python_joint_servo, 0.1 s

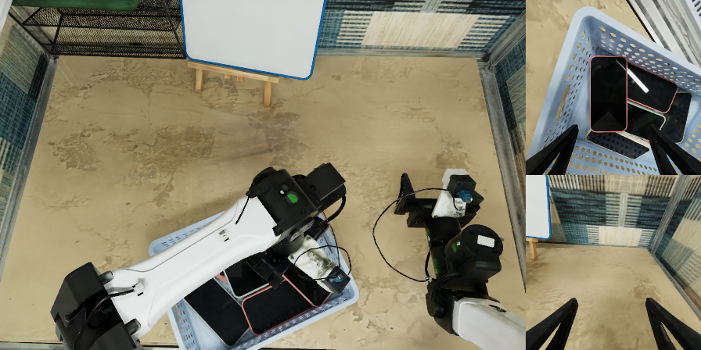R joints -3 86 14 60 -2 -4, 369 -324 109, 97 -3 -25, -1 -100 7, 94. L joints -53 122 108 -75 15 78, 216 -51 103, -23 -15 -96, -75 65 7, 89. Camera 150 -4 756, 32 1 -95, 3 -100 -1
right.servo_j([-0.060, 1.504, 0.239, 1.040, -0.036, -0.072])
right.gripper.move(0.094)
left.servo_j([-0.933, 2.131, 1.879, -1.317, 0.261, 1.355])
left.gripper.move(0.089)

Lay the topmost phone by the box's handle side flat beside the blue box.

left.servo_j([-0.936, 2.129, 1.756, -1.172, 0.264, 1.363])
